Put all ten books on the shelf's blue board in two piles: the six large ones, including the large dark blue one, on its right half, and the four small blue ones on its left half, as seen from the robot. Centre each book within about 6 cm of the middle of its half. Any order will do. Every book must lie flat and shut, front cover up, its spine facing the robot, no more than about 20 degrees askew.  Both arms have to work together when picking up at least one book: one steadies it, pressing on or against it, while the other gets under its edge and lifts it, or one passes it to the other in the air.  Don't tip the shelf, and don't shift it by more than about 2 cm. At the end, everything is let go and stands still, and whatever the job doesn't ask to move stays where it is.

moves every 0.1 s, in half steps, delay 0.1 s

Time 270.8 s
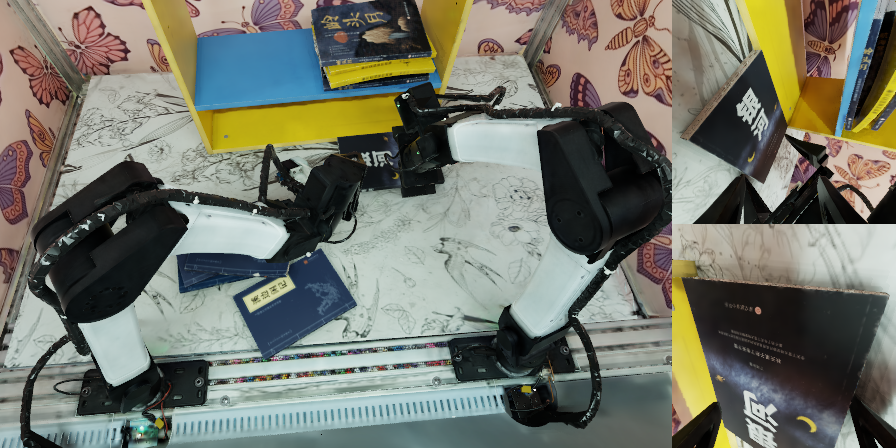C561 R535673381495588547513547413093 L508656364531538587517408535054

R495498518 L506538494509496493500
R495498518506500502500 L504532500506496494500
R495498518506500502500 L504532504504496496500
R495498518506500502500 L502536506
R495498518506500502500 L502538504
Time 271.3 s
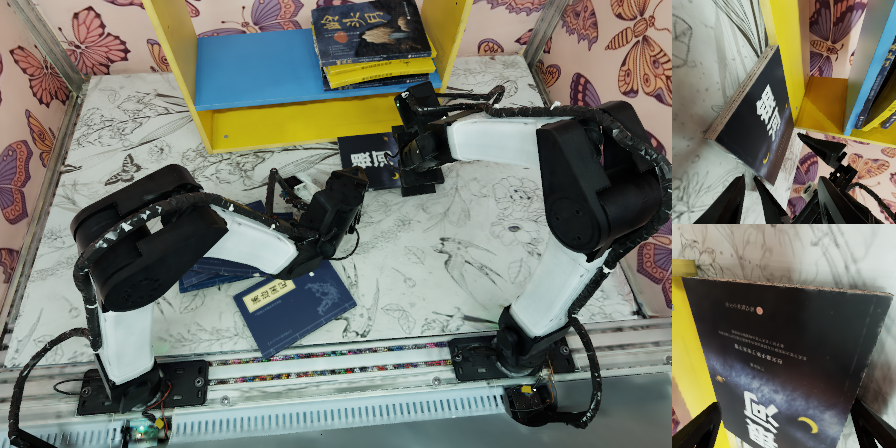C561 R535673381495588547513547413093 L509660363531534589513406531054

R495498518506500502500 L500536504
R495498518508500503500 L500534504
R495498518508500503500 L500536502
R495498518508500503500 L500538502
R495498518508500503500 L500532502
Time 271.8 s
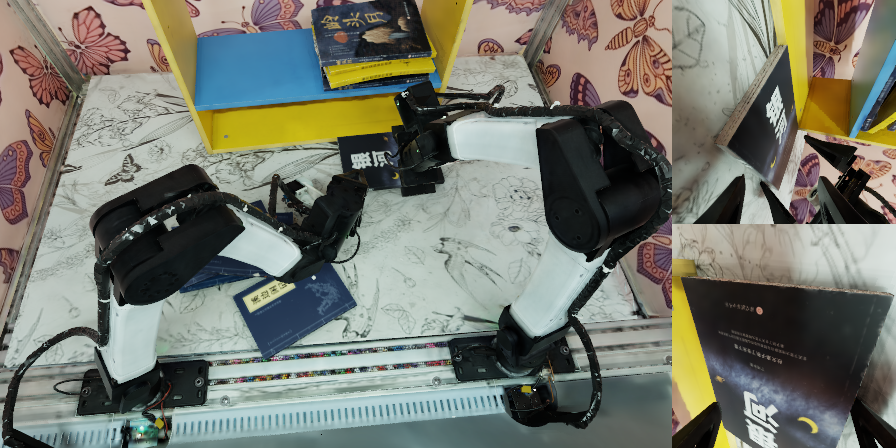C561 R535673381495588547513547413093 L510664364531533589513406531054

R495498518508500503500 L498526502
R495498518508500503500 L498520502
R495498518508500503500 L498520502
R495498518508500503500 L498522502
R495498518508500503500 L498522502
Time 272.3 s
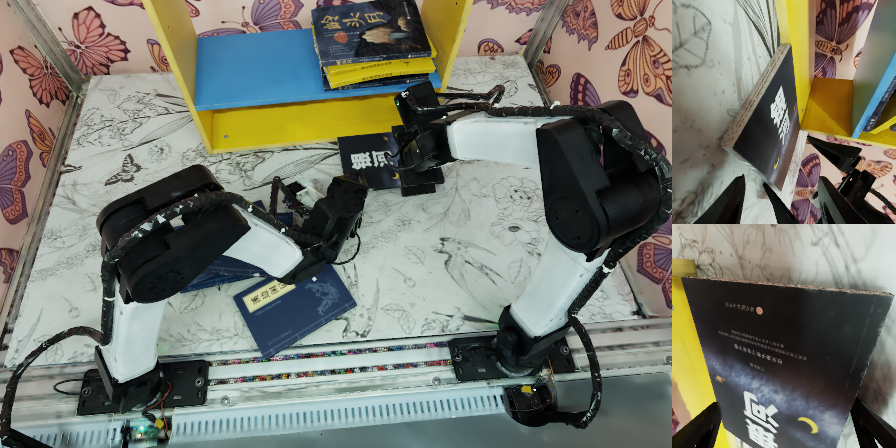C561 R535673381495588547513547413093 L510665364531533589512406531054

R495498518508500503500 L498520502
R495498518508500503500 L500510500
R495498518508500503500
R495498518508500503500
R495498516508500503500
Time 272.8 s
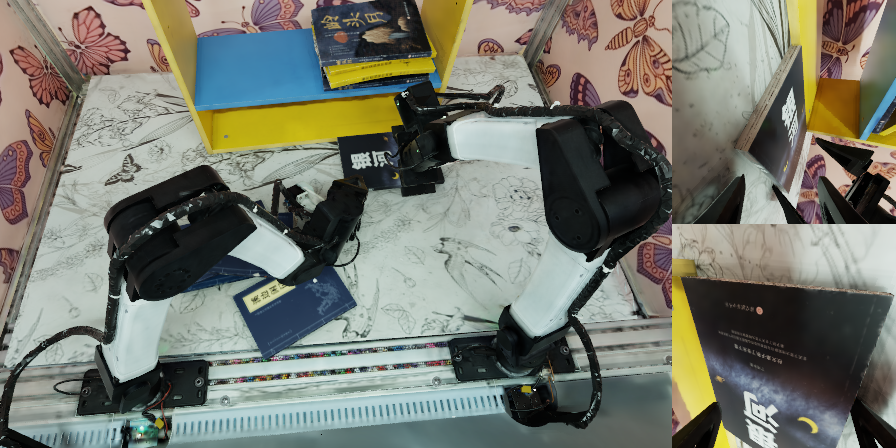C561 R535673381495588547513547413093 L510668364530535589514406532054

R495498518508500503500
R495498518508500503500
R495492518508500503500 L503506508
R495486518508500503500 L507512517
R495474518508500503500 L507510515
R495466518508500503500 L505502510
R495458520508500503500 L502496506
R495458520508500503500 L502496506
R495454520510500503500 L502496506
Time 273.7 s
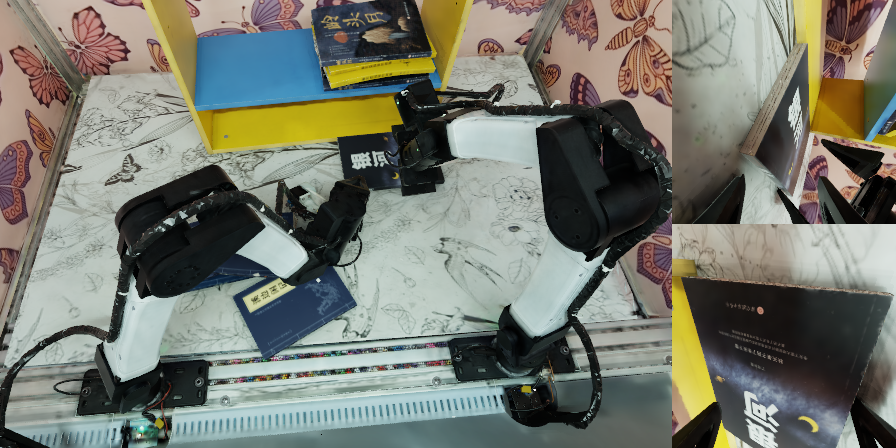C561 R535673381496589546513546412093 L511670364530535589514406532054

R495452520510500503500 L502496506
R495448520510500503500 L502496504
R495444520512500505500 L504498502
R495442520512502505500 L504498500
R495446520514502505500
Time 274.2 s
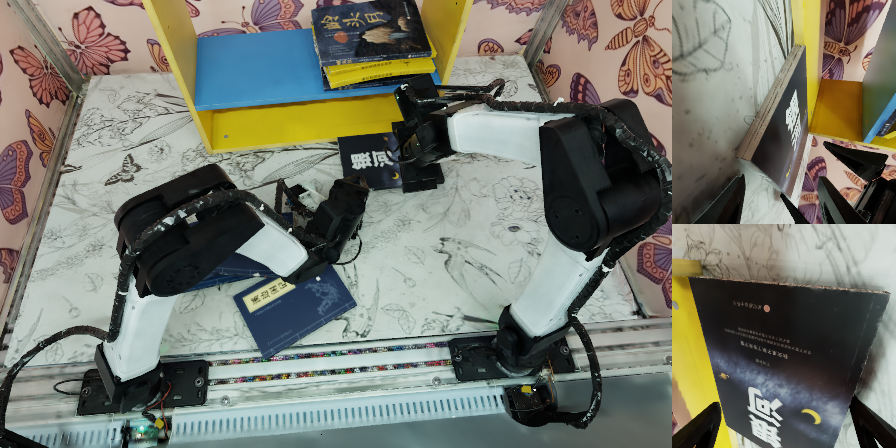C561 R535671381496590544514544411093 L510669365530534589513406532054

R495448520514500505500
R495450520514502505500
R495450520514502505500
R495450520514502505500
R495452518514502505500
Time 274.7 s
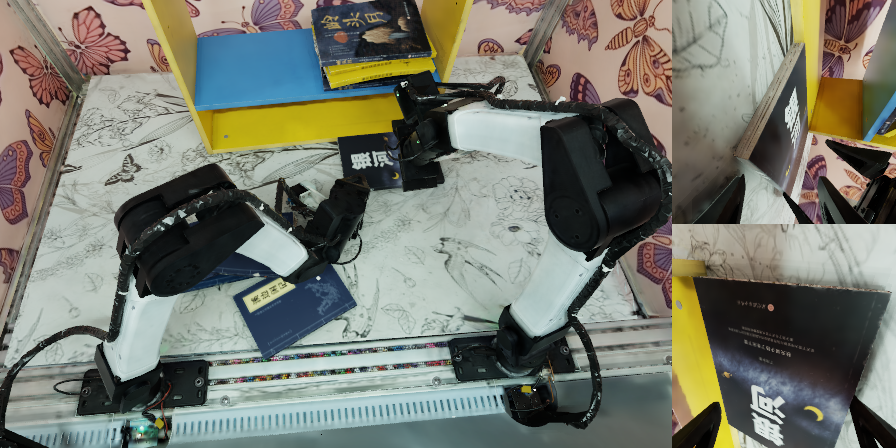C561 R535670382496590544514544411093 L511669365531534589514406532054

R497460512512500505500
R497472508508500503500
R500486504
hold
hold
